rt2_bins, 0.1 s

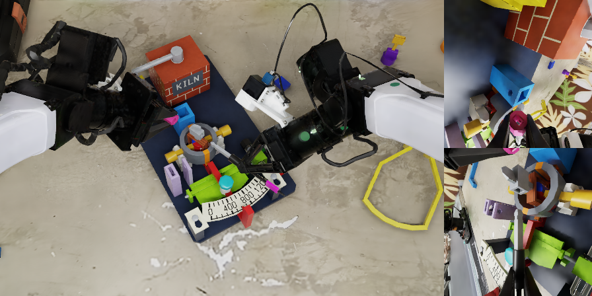R 302 -42 87, -14 76 -63, 55 -47 -69, 11. L 388 84 94, 33 -62 -71, 58 -47 67, 17. Camera 11 17 709, 46 -3 -89, -3 -100 2

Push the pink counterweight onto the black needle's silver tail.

0 128 128 128 128 128 128 255 128 128 128 128 129 128 255
